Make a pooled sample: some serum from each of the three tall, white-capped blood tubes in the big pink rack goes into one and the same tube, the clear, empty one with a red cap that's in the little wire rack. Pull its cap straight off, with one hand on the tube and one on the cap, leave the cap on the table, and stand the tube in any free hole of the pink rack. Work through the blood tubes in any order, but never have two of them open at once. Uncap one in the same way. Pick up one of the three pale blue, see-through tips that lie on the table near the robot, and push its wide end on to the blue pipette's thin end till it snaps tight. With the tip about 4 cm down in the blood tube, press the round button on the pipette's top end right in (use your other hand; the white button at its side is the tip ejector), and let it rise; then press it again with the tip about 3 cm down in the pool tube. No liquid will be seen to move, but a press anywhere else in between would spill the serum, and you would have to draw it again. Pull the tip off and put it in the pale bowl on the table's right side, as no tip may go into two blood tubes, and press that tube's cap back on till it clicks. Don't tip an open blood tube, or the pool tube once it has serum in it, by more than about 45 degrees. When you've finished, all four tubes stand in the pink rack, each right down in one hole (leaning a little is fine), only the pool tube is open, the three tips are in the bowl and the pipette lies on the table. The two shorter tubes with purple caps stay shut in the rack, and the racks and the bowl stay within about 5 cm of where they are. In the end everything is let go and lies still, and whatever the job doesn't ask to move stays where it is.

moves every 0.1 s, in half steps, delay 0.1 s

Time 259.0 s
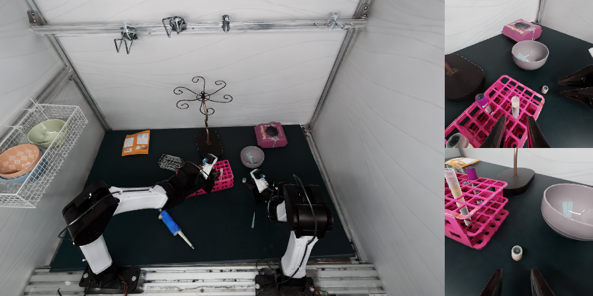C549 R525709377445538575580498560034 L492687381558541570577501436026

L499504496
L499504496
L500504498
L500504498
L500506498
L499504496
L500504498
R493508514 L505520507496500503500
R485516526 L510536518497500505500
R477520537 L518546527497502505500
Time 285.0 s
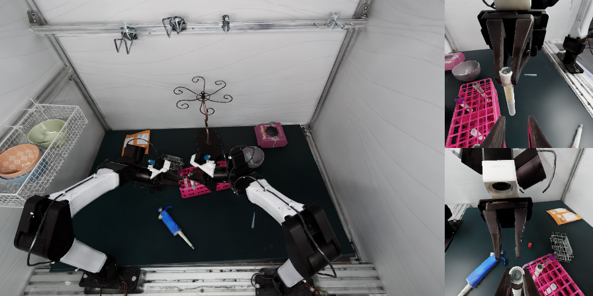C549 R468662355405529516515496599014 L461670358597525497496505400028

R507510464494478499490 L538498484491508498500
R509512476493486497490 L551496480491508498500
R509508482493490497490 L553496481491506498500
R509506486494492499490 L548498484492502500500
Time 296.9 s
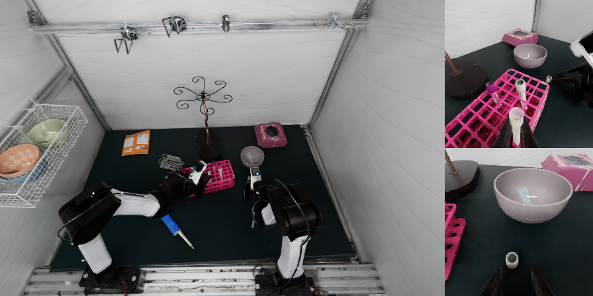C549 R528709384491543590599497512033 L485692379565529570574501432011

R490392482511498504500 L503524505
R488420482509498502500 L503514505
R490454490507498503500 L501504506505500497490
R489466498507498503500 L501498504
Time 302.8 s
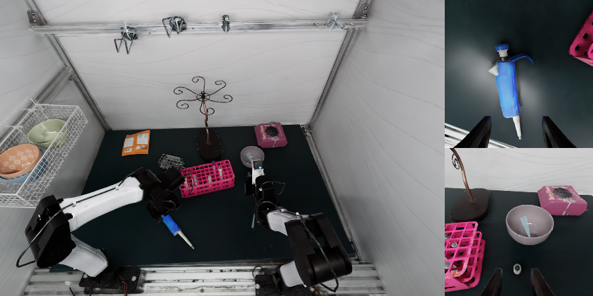C549 R527691381490537592599497512034 L445698337498600504578499563059

L487482486492490502500
L488482490494492501500
L488482492496494503500
L489482494496494503500
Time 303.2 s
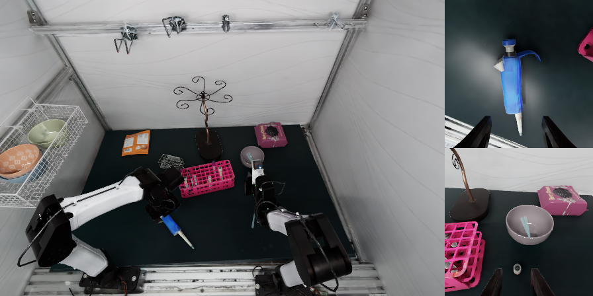C549 R527691381490537592599497512034 L445698336498600501576501565059

L491482494
L491488496
L493492495
L498494498
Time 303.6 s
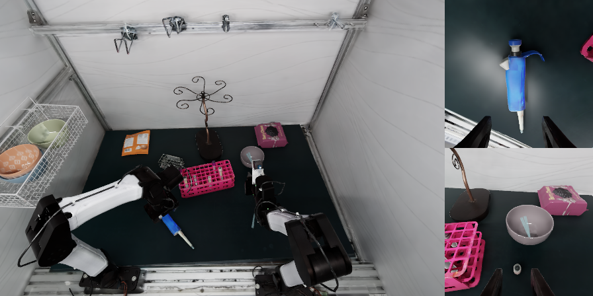C549 R527691381490537592599497512034 L444697335497600499574503567059

L500494500
L502496502
L502496502
hold
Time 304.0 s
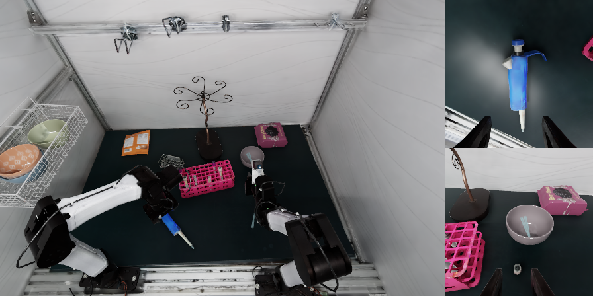C549 R527691381490537592599497512034 L443696335497600499574503567059

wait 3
L505522507504500497500
L509542513505500495500
L504572511
L499596506502500500500
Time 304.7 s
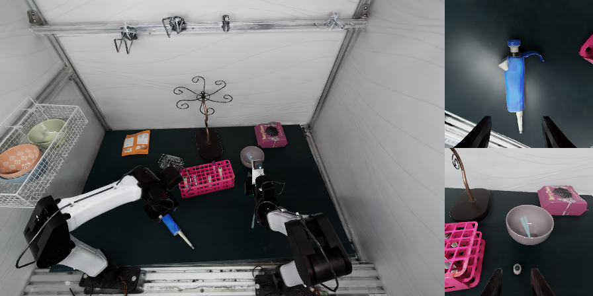C549 R527691381490537592599497512034 L444698336498600500574501567059

L499598506
L504592507
L504576509500500500500
L501564506
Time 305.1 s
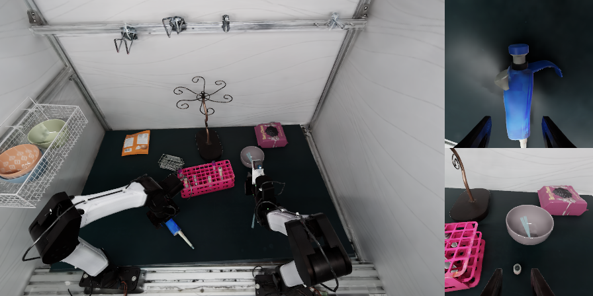C549 R527691381490537592599497512034 L443709335497600500574502568059

L499546506
L496534501
L496524499
L495522497
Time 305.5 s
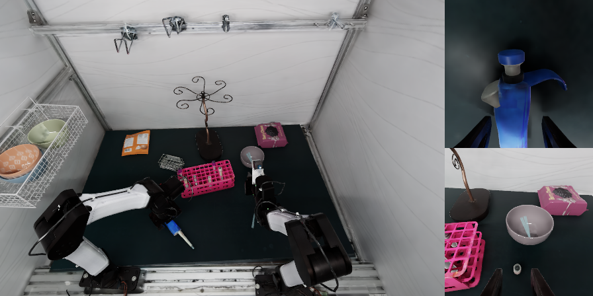C549 R527691381490537592599497512034 L444715336499600501573500568059

L493522493497502505500
L493522493495502505500
L493520493497502505500
L495512495
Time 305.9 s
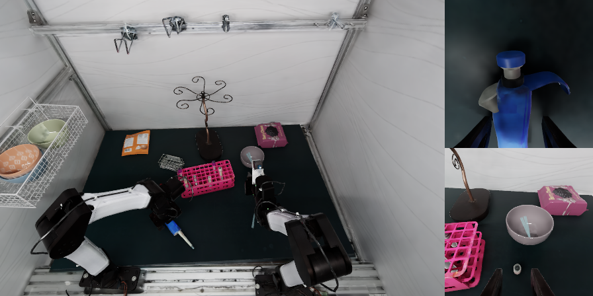C549 R527691381490537592599497512034 L444716336498600501573501568059

L498504498
hold
hold
L498502500500502500460
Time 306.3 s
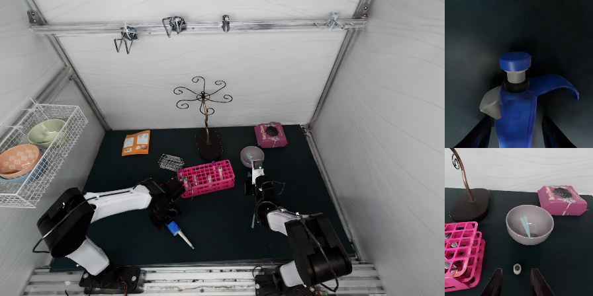C549 R527691381490537592599497512034 L443717336497600499573502568059

L498502500500502500460
L500502502502500500460
L500500502502500500469
L500500502502500500469
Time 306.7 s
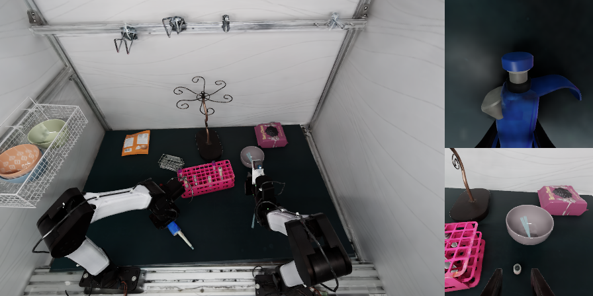C549 R527691381490537592599497512034 L443717335497600499574503567032

L500500502502500500469
L500502502
hold
L496474499498500502490
L491448494497500505490
R496504499498496498500 L498410502502504502490
R491508498497492496500 L507374513511510496490
R491514484493478485493 L519366523529524490490
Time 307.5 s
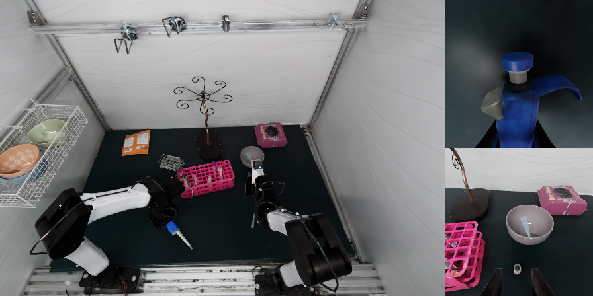C549 R527691381489537592599497513034 L443712336496600499574503567032

R488518472489466474493 L520376520538536488490
R491520455484450462495 L521398514547548489490
R491522447481438455500 L526406517553556487490
R490528439478430449500 L534408526560560484490
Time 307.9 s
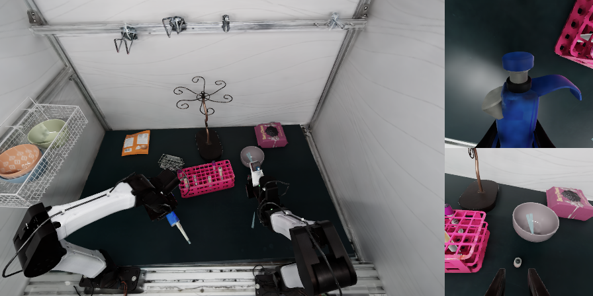C549 R526691377480541589595487527027 L446696339506598518584485552032

R485534434475424448500 L536410529564560481490
R480530433475422448500 L541408533565562479490
R481520435478420449500 L548402535569564476490
R480518433478420449500 L552396536570564474490
